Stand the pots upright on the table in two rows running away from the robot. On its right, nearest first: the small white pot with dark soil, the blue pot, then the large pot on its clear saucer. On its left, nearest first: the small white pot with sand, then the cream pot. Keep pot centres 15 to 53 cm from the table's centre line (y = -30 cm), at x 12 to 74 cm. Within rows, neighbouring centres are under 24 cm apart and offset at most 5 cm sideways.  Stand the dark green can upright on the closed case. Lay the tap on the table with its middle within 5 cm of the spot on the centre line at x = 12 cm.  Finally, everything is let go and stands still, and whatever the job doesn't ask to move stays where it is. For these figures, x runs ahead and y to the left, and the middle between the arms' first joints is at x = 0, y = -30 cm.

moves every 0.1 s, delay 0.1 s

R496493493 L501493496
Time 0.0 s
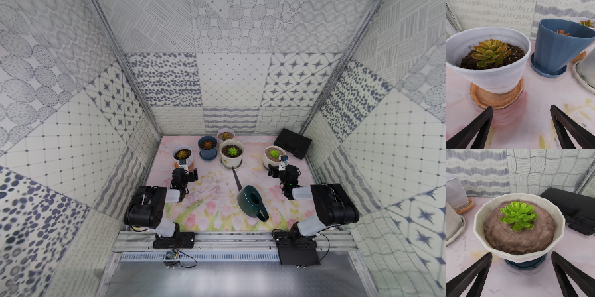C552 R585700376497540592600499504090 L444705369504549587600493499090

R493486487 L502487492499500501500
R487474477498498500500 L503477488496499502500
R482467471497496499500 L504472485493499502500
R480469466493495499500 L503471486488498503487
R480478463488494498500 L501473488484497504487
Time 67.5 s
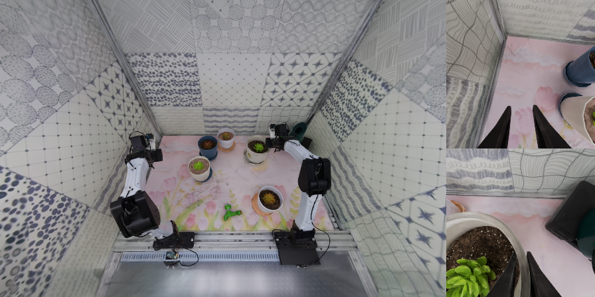C552 R577691413493578563600503507015 L404671373491576564599499515036

R504499510
R503499510
R503499510
R503499510
R503499509
R502499507
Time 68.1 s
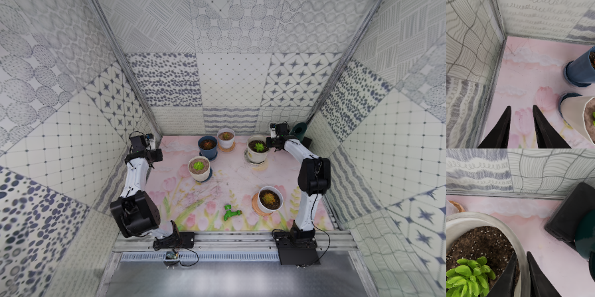C552 R578691414493578563600503507015 L404671373491576564599499515036

R501500505
R499500504
R499500503
R499500503
R499500503
R499500503
R499499502
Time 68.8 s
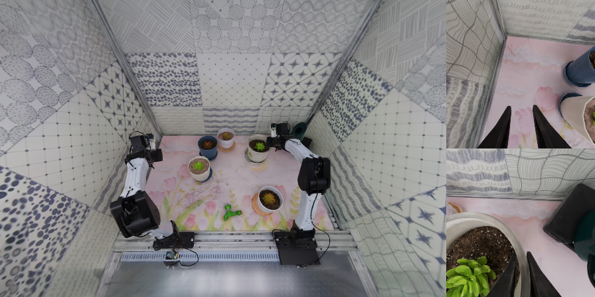C552 R579691415493577563600504507015 L404671373491576564599499515036

R498499501
hold
hold
R499500500500500500532 L511502507
R499500500500500500532 L523504513500501500500
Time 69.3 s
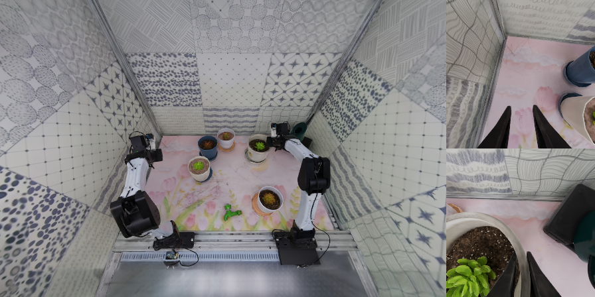C552 R579691416493577564600504506018 L404671373491576564599500515036

R498485499500500501525 L544507526501504499500
R496474494497499502500 L560510536501507498500
R496470492495499502500 L568511543501509497500
R496474488494499502500 L569508547502509497500
R498485478491499502500 L565502547503508497500
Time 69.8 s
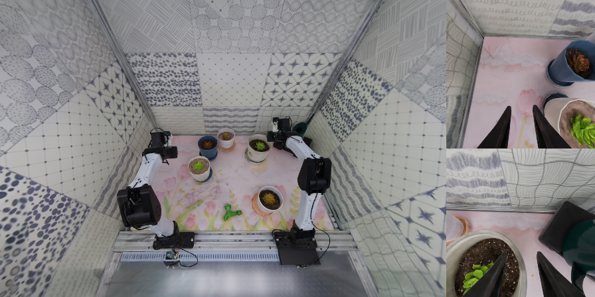C552 R580680421495571570600502505045 L426676383501578562600497502036

R499492471489498501500 L562501545504506497500
R504492451490500501500 L552500538504503498500
R509483434492502501500 L544501532503500499500
R517477416495505501500 L530500523502498500500
R524473412497508500500 L520498518502497500500
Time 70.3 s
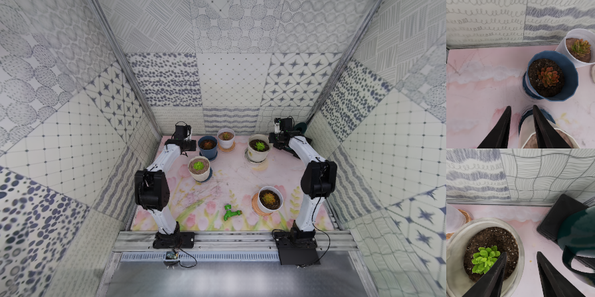C552 R581677410497575566600502503045 L451679398510577563599495491036

R530480413497510500500 L509498511502497500500
R533488416496511500500 L503498507502497500500
R539497418495511500500 L500499505
R543501418493511500500 L501499505
R540503422492508500500 L501499505
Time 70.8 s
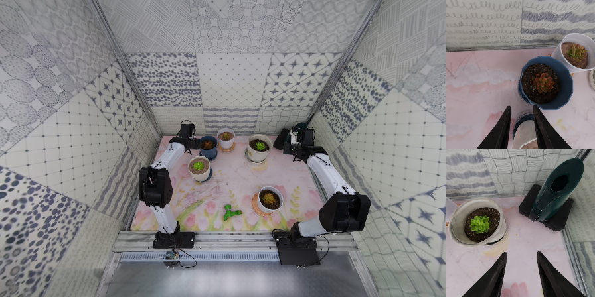C552 R596666381508572569599500488045 L454679401509577564600495493036

R533504426492505501500 L501499504
R522509436491500502500 L501499504
R515514444491496503500 L502499503
R506516457491493504500 L502498502
R499518465491492504500 L502499501
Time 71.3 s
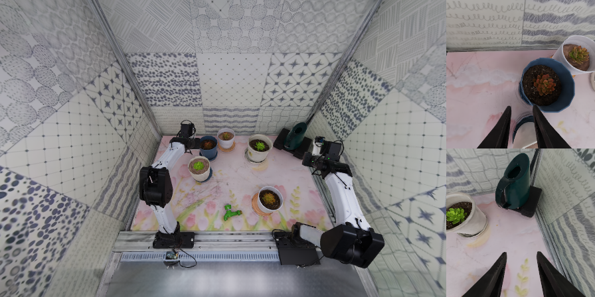C552 R615662360520571568597496475045 L454679402507576564600495494036

R490516475492492505500
R485516480492492505500
R484515483493493505500
R485514483493494505500
R486514484494495505500
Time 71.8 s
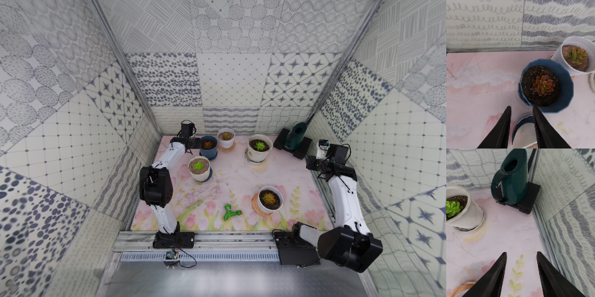C552 R617663357519572567597495478045 L454679402508576565600495494036

R486514484494496506500
R488512485494497505500
R491508489496498504500
R495505493497499502500
R498504496
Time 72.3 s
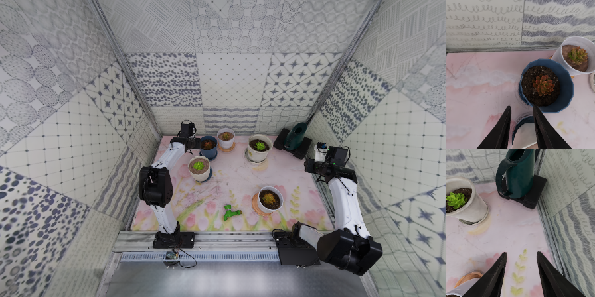C552 R614665353513575564598499482045 L454679402508576565600495494036

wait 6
R501499501
hold
hold
hold
L501503513
L502507527
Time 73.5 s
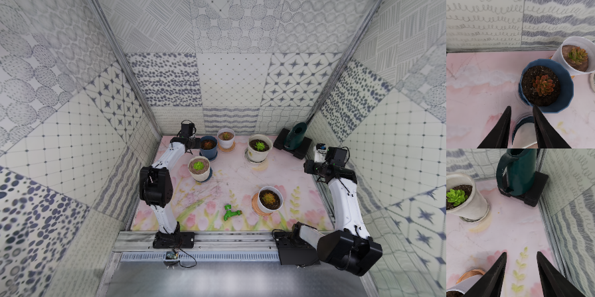C552 R613666353512577563598499482046 L454679402508576565600495494036

L502517540
L502527542
L501534529
L500534518
L499524507
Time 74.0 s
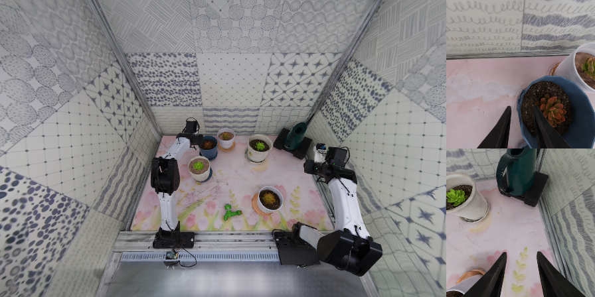C552 R613666353512577563598499482046 L456689417507576564600495494036

L498517504
L497512501500500500491
L497511500499500500491
L497509499499500500495
L497507498
